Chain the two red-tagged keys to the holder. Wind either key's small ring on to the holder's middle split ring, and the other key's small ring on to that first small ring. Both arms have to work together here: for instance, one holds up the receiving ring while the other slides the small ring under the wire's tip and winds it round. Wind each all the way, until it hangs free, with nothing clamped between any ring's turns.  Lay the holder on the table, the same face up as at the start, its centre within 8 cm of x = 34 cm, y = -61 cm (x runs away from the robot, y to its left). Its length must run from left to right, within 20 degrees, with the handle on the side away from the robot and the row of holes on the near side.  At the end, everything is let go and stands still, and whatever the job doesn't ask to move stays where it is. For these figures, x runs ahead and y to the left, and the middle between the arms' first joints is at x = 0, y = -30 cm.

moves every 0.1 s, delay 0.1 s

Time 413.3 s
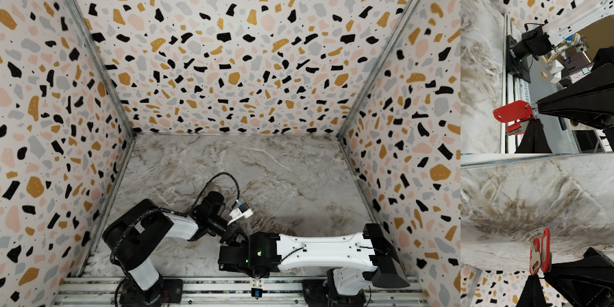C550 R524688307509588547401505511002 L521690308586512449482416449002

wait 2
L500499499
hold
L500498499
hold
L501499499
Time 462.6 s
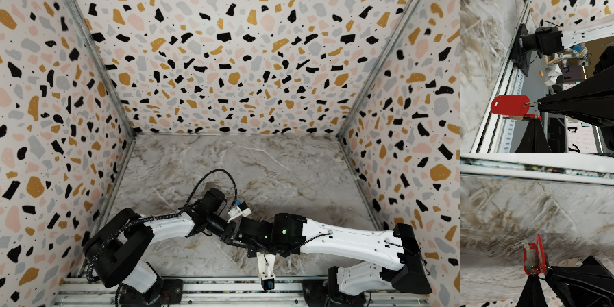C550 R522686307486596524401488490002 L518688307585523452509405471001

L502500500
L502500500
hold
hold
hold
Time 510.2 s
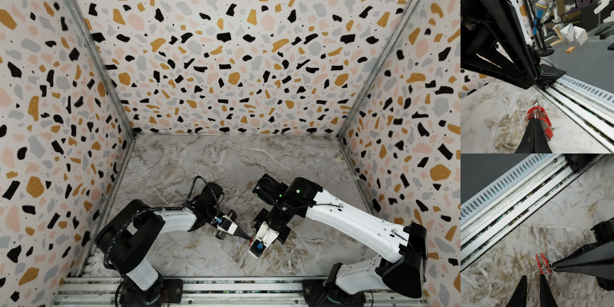C550 R524677306463591481427484566014 L518684312585511449448531420001

R499505513514532503500
R497505513513532506500
R495503514512532509500
R494502515511532512500
R493500516510532515500
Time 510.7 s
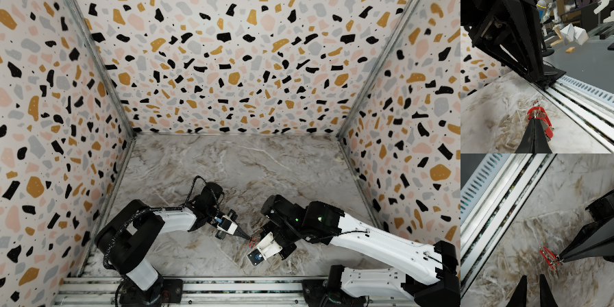C550 R526679303456590504451472583014 L518684312585510449448531420001

R491499516508531517500
R490497516507530519500
R488496517506530521500
R487495517505529523500
R485495518504525520500
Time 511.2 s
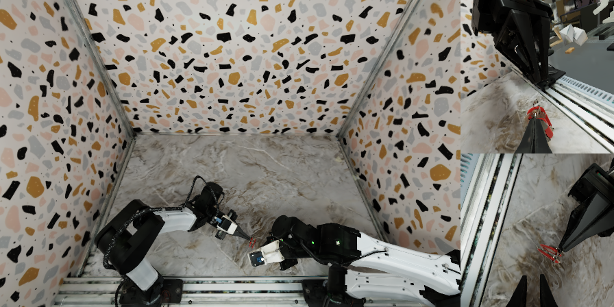C550 R526681302446581522481463591014 L518684312585510448448531421001

R483495518504520517500
R483494518504515514500
R486494516504511511500
R489493515505508509500
R490491514505507507500
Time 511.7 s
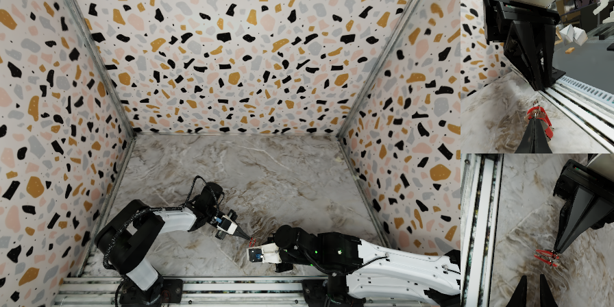C550 R524682304442576528496463593014 L518684312585510448448531421001

R491492513505506506500
R492493512505505506500
R492494510504504505500
R494495507503503504500
R495496505502502503500
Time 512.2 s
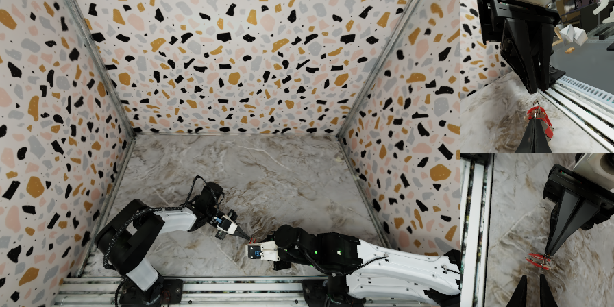C550 R523681306441573533502460592014 L518684312585510448448531421001

R497498503
hold
hold
hold
hold
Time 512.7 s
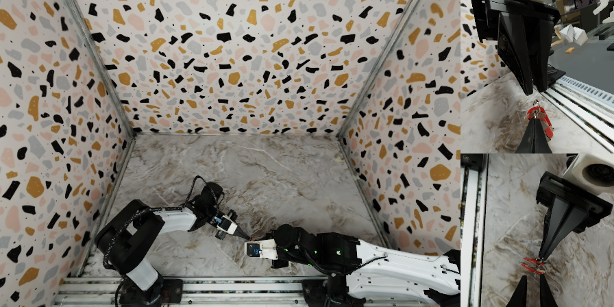C550 R522680307439571535504458591014 L518684312585510448448531421001

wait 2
R499501501
R497501504
R496502503
R495501503
R495499502
R495500502
R497500501
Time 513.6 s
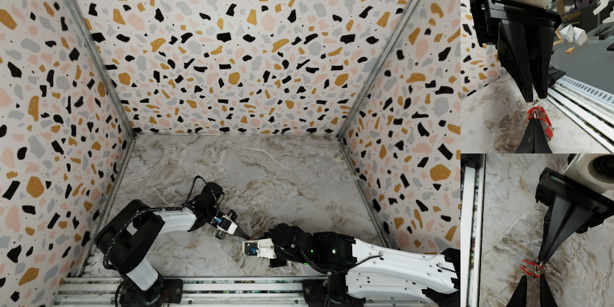C550 R521681308441572536504458591014 L518684312585510448448531421001

R498500501
hold
hold
hold
hold
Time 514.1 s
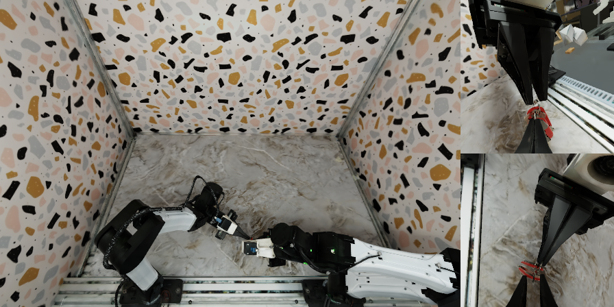C550 R521681309440572536504458591014 L518684312585510448448531421001

hold
hold
hold
hold
hold
